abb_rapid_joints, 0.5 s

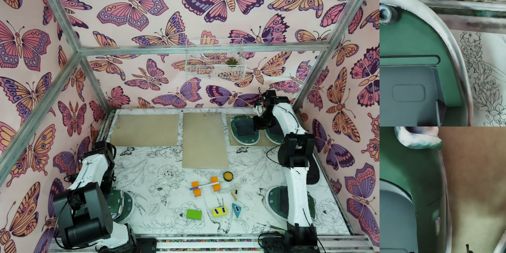R joints 0 151 145 -72 -4 -10, 548 -299 48, 20 7 -98, 17 -98 -3, 38. L joints 18 85 54 -59 -24 -77, 204 443 85, -12 39 -91, 99 11 -9, 43. Camera -116 61 883, 63 1 -77, -1 -100 -2
T_ROB_R: MoveAbsJ [-0.2,150.6,144.6,-72.2,-3.6,-10.0], vmax, fine, tool0;
T_ROB_R: g_MoveTo 37.7;
T_ROB_L: MoveAbsJ [18.1,84.9,53.8,-58.9,-24.4,-76.7], vmax, fine, tool0;
T_ROB_L: g_MoveTo 43.4;

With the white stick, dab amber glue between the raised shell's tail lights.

T_ROB_R: MoveAbsJ [-0.5,145.6,144.5,-71.7,-6.8,-10.0], vmax, fine, tool0;
T_ROB_R: g_MoveTo 37.6;
T_ROB_L: MoveAbsJ [18.4,84.9,53.7,-57.1,-25.6,-75.7], vmax, fine, tool0;
T_ROB_L: g_MoveTo 43.6;
